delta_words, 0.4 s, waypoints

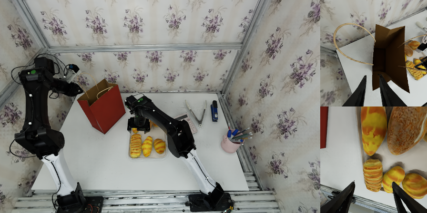R -131 770 480, -21 98 -2, 98 21 6, 78. L -425 557 597, 28 79 55, 89 0 -45, 25. Camera 862, 0 75 66, 100 0 0

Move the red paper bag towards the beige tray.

R left 15 down 52 near 2 ccw 1 open 1 L right 3 down 48 away 7 tipnear 6 cw 1 tipleft 2 close 1
